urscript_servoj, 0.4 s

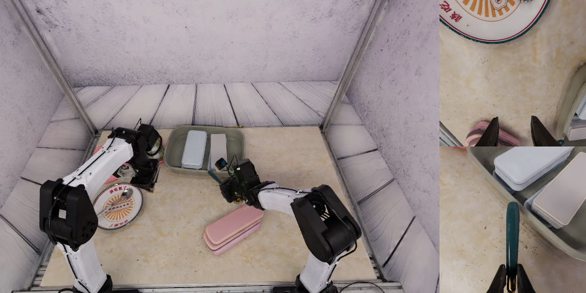R joints 30 100 50 4 -11 -9, 373 -64 83, 54 49 -68, 67 -74 -1, 10. L joints -17 108 95 -77 3 -99, 339 190 146, -1 -6 -100, 99 -14 0, 33. Camera -120 -50 890, 65 0 -76, -2 -100 -1
servoj([0.5221, 1.7382, 0.8774, 0.0745, -0.1858, -0.1501]) # right
rq_move(226) # right
servoj([-0.3000, 1.8901, 1.6578, -1.3441, 0.0521, -1.7319]) # left
rq_move(161) # left

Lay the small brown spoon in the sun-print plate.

servoj([0.6145, 1.7969, 0.9819, 0.0965, -0.4143, -0.3158]) # right
rq_move(255) # right
servoj([-0.3000, 1.8901, 1.6565, -1.3441, 0.0521, -1.7319]) # left
rq_move(158) # left
